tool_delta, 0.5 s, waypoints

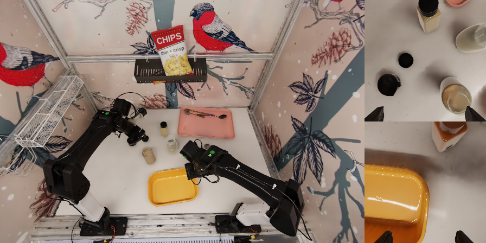R 61 727 314, -10 96 27, 97 3 24, 60. L -233 681 506, 25 89 38, 78 5 -63, 79. Camera 883, -1 76 65, 100 1 0

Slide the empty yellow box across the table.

R472497552496485508499 L506468564492488513496
